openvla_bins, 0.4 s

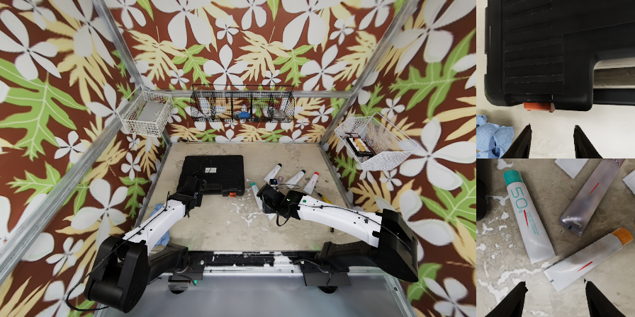R 161 224 717, -1 23 97, 100 -3 1, 59. L -243 201 764, -27 15 95, 95 19 24, 45. Camera 797, 0 -63 -78

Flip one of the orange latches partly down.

128 128 128 128 128 128 161 129 128 128 128 128 128 124
